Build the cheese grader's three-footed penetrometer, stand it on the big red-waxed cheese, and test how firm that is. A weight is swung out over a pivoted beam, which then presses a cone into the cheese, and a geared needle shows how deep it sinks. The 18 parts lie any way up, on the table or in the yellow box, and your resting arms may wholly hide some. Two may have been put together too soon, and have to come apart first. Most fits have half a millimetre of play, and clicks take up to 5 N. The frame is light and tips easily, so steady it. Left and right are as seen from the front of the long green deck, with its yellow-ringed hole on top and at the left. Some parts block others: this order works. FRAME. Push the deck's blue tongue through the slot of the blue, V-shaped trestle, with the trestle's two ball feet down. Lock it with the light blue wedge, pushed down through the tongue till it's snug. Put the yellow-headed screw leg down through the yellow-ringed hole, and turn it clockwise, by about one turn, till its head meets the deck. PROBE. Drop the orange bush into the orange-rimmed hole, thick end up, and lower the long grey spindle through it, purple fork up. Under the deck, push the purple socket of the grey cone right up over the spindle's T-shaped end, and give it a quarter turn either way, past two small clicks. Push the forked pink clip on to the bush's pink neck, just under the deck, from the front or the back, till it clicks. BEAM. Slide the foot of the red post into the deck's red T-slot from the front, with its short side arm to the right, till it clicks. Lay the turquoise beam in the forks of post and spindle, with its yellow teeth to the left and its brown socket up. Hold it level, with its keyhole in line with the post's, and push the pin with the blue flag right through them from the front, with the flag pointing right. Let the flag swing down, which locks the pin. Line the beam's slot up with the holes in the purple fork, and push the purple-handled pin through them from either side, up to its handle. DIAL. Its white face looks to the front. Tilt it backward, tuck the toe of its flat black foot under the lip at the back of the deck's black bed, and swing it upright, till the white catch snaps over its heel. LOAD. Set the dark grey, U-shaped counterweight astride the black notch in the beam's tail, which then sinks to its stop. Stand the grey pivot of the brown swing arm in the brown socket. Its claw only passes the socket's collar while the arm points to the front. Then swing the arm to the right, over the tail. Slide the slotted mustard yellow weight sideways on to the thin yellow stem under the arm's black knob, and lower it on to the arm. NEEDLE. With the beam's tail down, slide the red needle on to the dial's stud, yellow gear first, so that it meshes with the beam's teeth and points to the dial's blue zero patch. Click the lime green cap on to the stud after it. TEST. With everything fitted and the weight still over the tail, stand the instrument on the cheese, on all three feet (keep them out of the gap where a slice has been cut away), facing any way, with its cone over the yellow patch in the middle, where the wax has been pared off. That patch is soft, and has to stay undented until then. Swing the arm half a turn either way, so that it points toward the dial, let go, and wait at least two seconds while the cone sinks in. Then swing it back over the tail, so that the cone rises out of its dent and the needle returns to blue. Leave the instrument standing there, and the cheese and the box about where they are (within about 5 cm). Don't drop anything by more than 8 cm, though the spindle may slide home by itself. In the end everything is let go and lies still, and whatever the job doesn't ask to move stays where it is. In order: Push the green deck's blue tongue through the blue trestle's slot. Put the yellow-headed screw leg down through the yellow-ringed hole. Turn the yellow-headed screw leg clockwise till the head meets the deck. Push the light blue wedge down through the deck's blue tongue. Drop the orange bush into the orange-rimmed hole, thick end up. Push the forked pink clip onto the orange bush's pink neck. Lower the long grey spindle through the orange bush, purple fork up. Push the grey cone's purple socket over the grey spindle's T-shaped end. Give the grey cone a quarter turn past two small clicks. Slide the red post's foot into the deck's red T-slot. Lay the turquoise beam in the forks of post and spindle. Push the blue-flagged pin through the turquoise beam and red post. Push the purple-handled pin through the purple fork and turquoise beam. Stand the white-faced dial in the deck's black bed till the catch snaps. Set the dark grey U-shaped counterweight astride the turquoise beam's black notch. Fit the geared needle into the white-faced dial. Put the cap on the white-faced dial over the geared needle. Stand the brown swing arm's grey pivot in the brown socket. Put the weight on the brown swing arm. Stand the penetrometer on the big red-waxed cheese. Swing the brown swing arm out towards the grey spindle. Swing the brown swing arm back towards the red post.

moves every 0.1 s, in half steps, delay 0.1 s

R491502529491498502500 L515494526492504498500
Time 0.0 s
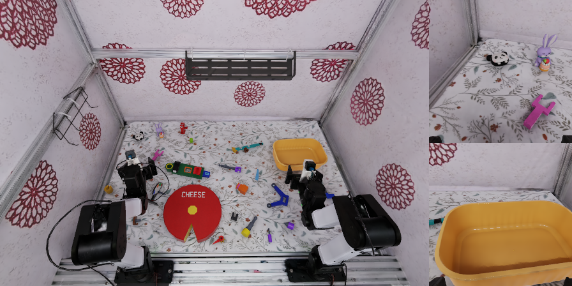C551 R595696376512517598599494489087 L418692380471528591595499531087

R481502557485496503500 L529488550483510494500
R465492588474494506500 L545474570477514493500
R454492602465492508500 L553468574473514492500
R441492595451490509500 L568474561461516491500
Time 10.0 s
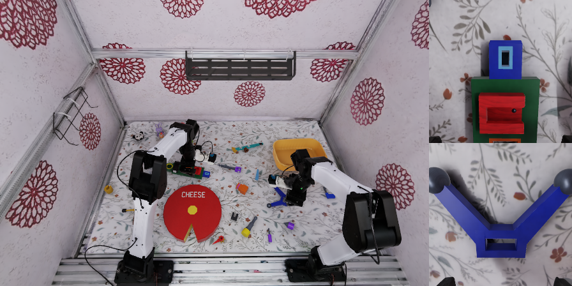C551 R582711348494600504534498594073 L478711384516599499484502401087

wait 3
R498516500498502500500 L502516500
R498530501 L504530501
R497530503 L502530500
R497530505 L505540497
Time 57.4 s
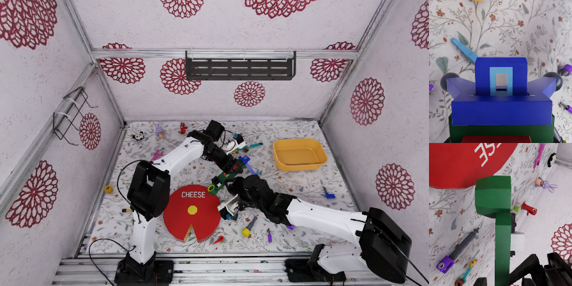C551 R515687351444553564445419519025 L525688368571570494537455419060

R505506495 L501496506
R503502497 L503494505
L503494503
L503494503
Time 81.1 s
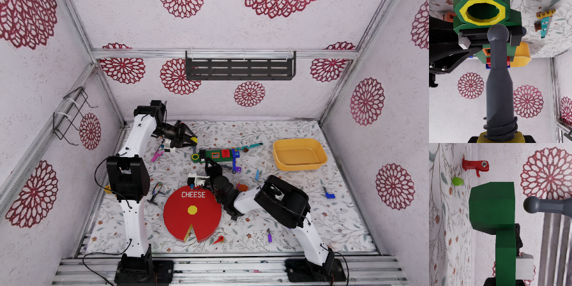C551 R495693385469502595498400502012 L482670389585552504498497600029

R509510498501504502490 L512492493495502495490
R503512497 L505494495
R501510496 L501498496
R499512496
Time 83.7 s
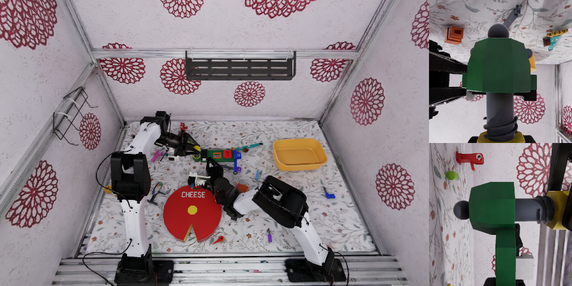C551 R496694385472500596500400500012 L484683388587550500498502600029

L498510500507500504490
L498504500507500504490
L498500500507500504490
L498500500507500504490
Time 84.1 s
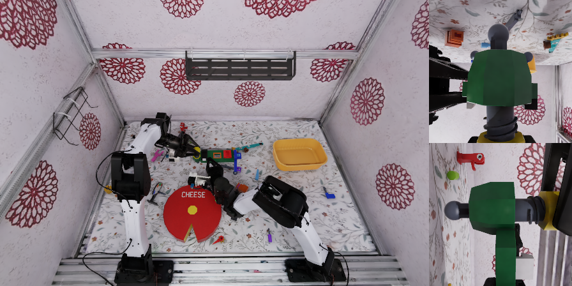C551 R496694385472500596500400500012 L484684388587550500498502600029

L498500500507500504490
L498498500507500504490
L498498500507500504490
L498496500507500504490
L498492500507500504490
L498492501505500503490
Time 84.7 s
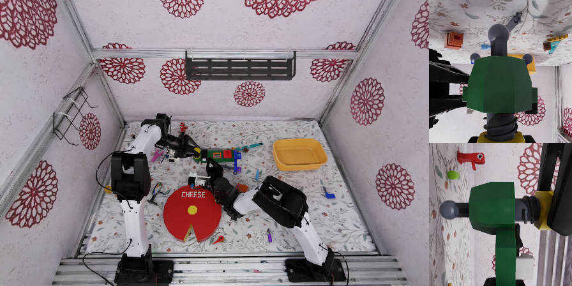C551 R496694385472501596499400500012 L484685388587550501498501600029

R500496500 L498492501
L498492501
L498500501
L498506501
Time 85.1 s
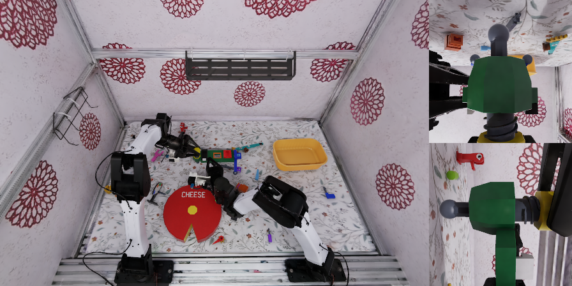C551 R496694385472500596500400500012 L484685388586551501499500600029

L498512500
L498514500
L498520501500498498490
L498524501
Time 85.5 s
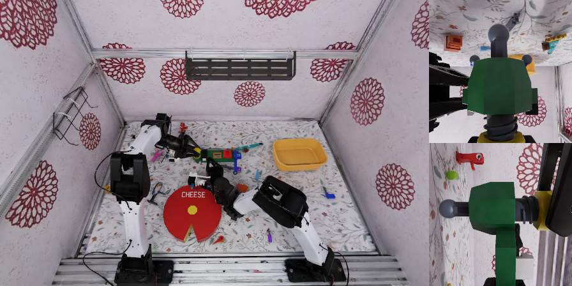C551 R496694385472500596500400500012 L484685387586551502499499600029

L498524500
R498496500 L500500500500500500490
R498494500 L500500500
R498496500
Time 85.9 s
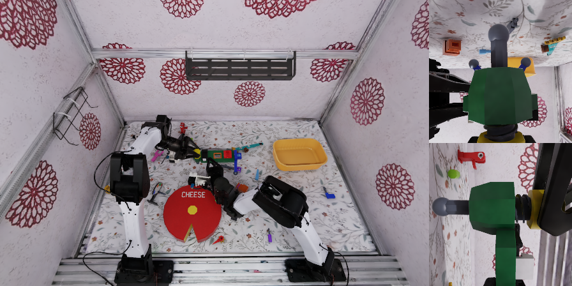C551 R496694385473501596499400501012 L484687387586551503499497600029

R498496500
R498496500 L500498500500500500526
R498496500 L498498500500500500526
L500498500500500500519
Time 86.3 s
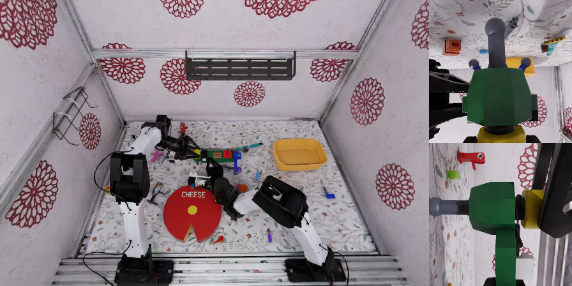C551 R496694385472501596499400500012 L484687387586551503499497600044

R500496500
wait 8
R500500500 L492496500
R498500500 L484490500
L472484498
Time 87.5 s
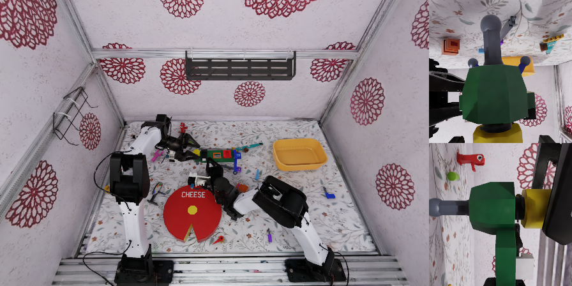C551 R496694384472500596500400500012 L484686388586551503499495600054

L462484495
L455486492494500499500
L455490490492500500500
L458494486490502500500
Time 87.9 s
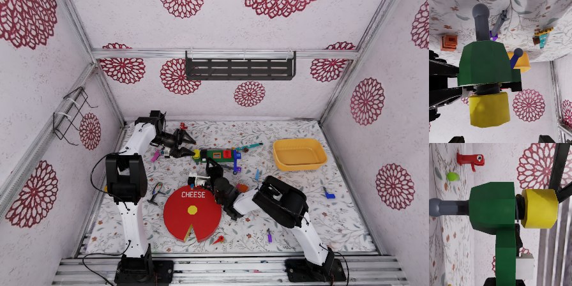C551 R496694384472500596500400500012 L479680389586551506498492600054

L460500485488502499500
R518482486499506487490 L473514485486502499500
R534466469496510474490 L484528488484502498500
R565456443490518453490 L496536491482502498500
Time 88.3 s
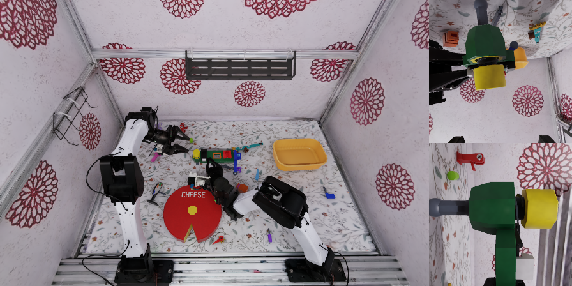C551 R496694384473501596498400501012 L473675388585552507498490599054

R587446424486524435490 L499534496484502496500
R603456417483530422490 L499532498486500497500
R612482415478534411490 L499530498488500497500
R615522420470532407490 L499526498488500497500
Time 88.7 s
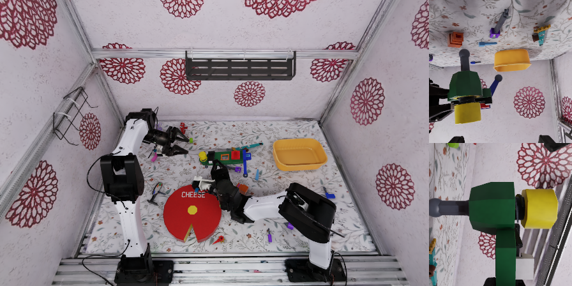C551 R505681372482509598478403505012 L473677387585552505499492600054

R619548423467530404490 L499518498492500498500
R609566435468524415490 L520514484491506502500
R601572443474520426490 L541512473492510506500
R581560461480516446490 L574516454491518514500
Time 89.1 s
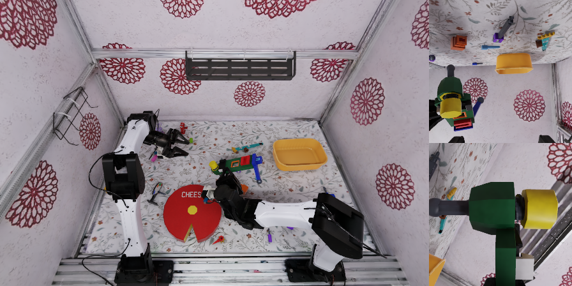C551 R516681362497523597449416518012 L473680387586552502499497600054

R563544476487514460490 L598524439489526522500
R551522485494510474490 L615522428489530528500
R542512489497510479490 L613520428493530531500
R539508491498508481490 L596518432493524531500
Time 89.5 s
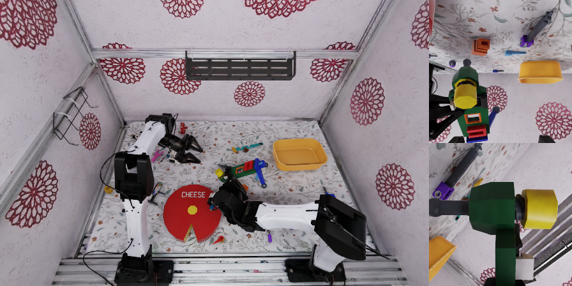C551 R520687359503529596439424524012 L489684378580558486515503599054

R539508491498508483490 L582516439495520530500
R533506491499508485490 L564510453498514526500
R524506495499506487490 L552506463500510525500
R515506497498504491490 L529500482502504517500
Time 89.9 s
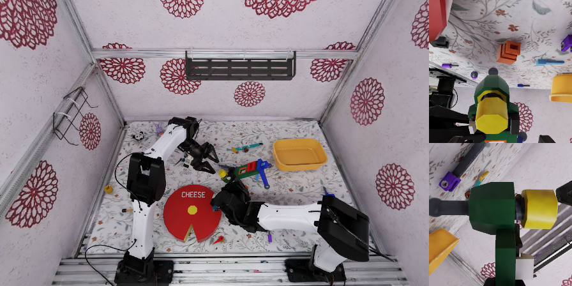C551 R523687358507528596437427526012 L504688368570566473528509596054

R507506497497500493490 L512498494501500513500
R504504499 L500498500502498509500
L497498503503498507500
L498500501501498506500
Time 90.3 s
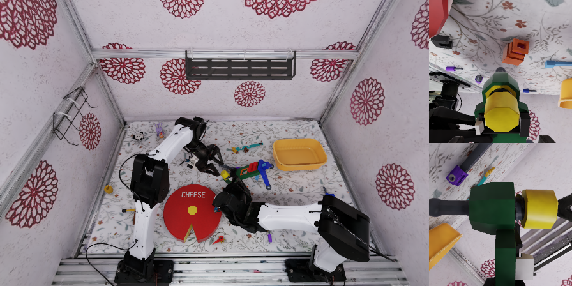C551 R525688358509529595434430527012 L507688366567569472530510595054

L500498502501498506500
hold
hold
hold
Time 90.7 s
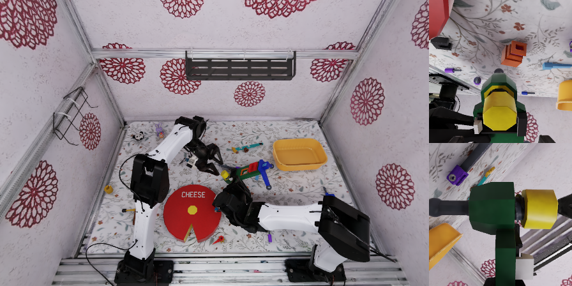C551 R525688358509529595434430527012 L507687367565571473529510595054

hold
hold
hold
hold
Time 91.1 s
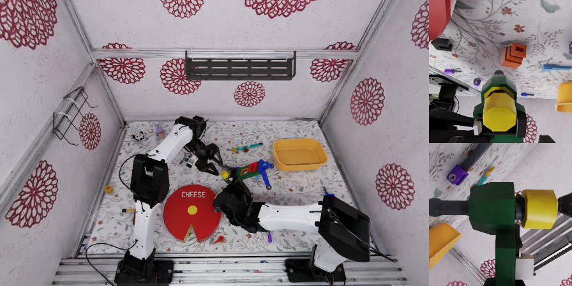C551 R525688358509529595434430527012 L507688367565571473528510595054

hold
hold
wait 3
L505510495500500498490
L512518493501502496490
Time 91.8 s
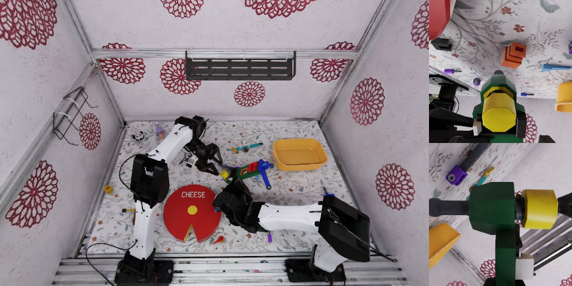C551 R525687358508529595434430527012 L507688367565571473528510595052

L517524490499502496494
L521520488
L521512490
L520510492
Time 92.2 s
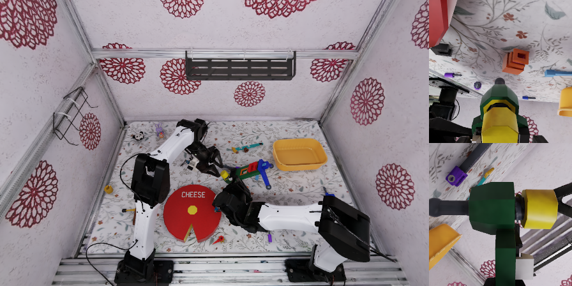C551 R525687358508529595434430527012 L508691366564571472529511595045

L520506492
L518504494
L518504492
L518506492
